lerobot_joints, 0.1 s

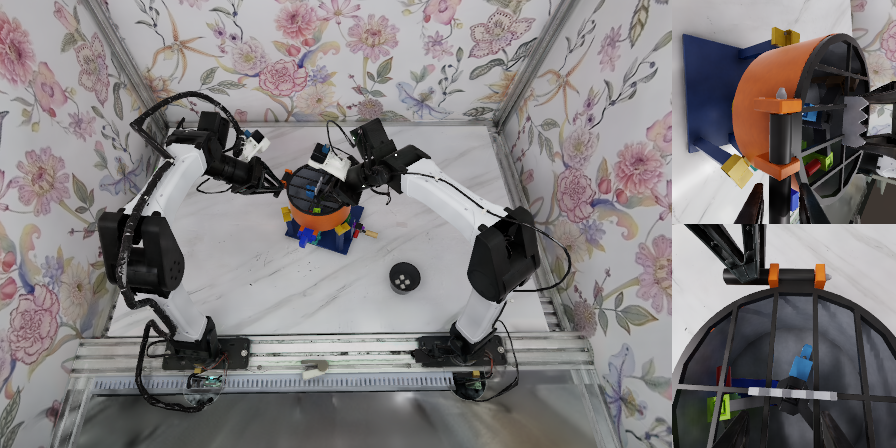R joints 33 101 87 -38 -27 -28, 339 14 202, 20 68 -71, 95 -31 -3, 43. L joints -7 100 87 -63 48 -1, 348 139 203, 8 -75 -65, -24 -65 72, 22. Camera -159 4 903, 50 -1 -87, -1 -100 0
{"right_j1.pos": 33.4, "right_j2.pos": 100.6, "right_j3.pos": 86.7, "right_j4.pos": -38.0, "right_j5.pos": -27.2, "right_j6.pos": -28.5, "right_grip.pos": 46, "left_j1.pos": -7.1, "left_j2.pos": 100.4, "left_j3.pos": 87.2, "left_j4.pos": -63.0, "left_j5.pos": 47.5, "left_j6.pos": -0.8, "left_grip.pos": 24}

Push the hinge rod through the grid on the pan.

{"right_j1.pos": 33.2, "right_j2.pos": 100.5, "right_j3.pos": 86.6, "right_j4.pos": -37.5, "right_j5.pos": -25.8, "right_j6.pos": -28.4, "right_grip.pos": 51, "left_j1.pos": -6.9, "left_j2.pos": 99.7, "left_j3.pos": 86.5, "left_j4.pos": -63.3, "left_j5.pos": 47.0, "left_j6.pos": -1.0, "left_grip.pos": 29}
